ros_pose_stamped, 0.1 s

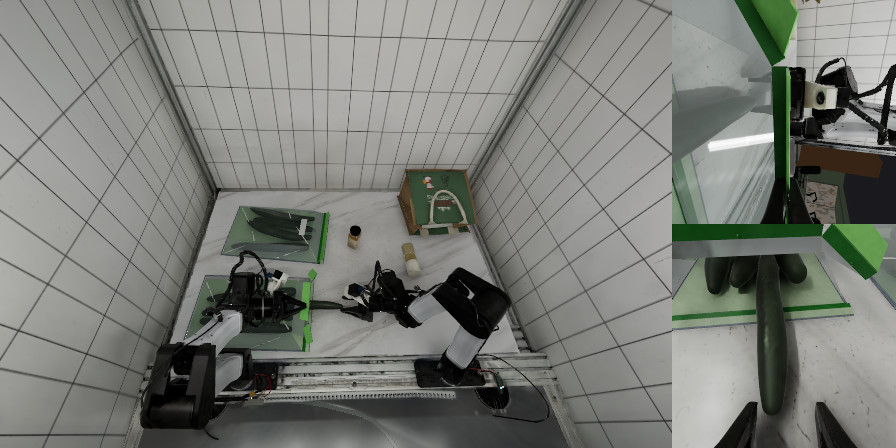R 205 0 24, 14 88 -45, 99 -16 0, 40. L 170 135 101, 11 -97 -23, -1 -23 97, 1. Camera -137 67 909, 61 -4 -79, -2 -100 3
right_pose: {position: {x: 0.2049, y: -0.0004, z: 0.0235}, orientation: {x: -0.648, y: -0.553, z: -0.399, w: 0.341}}
right_gripper: {position: 0.0403}
left_pose: {position: {x: 0.1698, y: 0.1354, z: 0.1009}, orientation: {x: 0.784, y: 0.032, z: 0.046, w: 0.618}}
left_gripper: {position: 0.0011}

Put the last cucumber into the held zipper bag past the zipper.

right_pose: {position: {x: 0.2059, y: 0.0070, z: 0.0208}, orientation: {x: -0.665, y: -0.538, z: -0.403, w: 0.325}}
right_gripper: {position: 0.0408}
left_pose: {position: {x: 0.1698, y: 0.1354, z: 0.1008}, orientation: {x: 0.784, y: 0.032, z: 0.045, w: 0.619}}
left_gripper: {position: 0.0000}
